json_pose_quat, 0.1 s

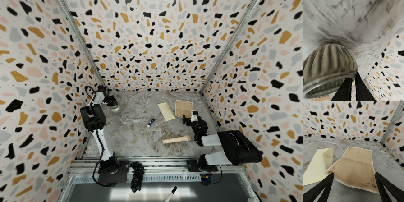R 356 -287 103, 97 2 -25, 4 -100 6, 94. L 508 393 83, 37 -30 -88, 92 -1 39, 8. Camera -53 60 794, 64 -2 -77, -1 -100 1
{"right": {"position": [0.356, -0.287, 0.103], "rotation": [0.012, 0.791, 0.034, 0.611], "gripper": 0.094}, "left": {"position": [0.508, 0.393, 0.083], "rotation": [0.240, 0.709, 0.662, 0.034], "gripper": 0.008}}

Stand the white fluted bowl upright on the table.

{"left": {"position": [0.508, 0.389, 0.084], "rotation": [0.245, 0.712, 0.657, 0.029], "gripper": 0.000}}
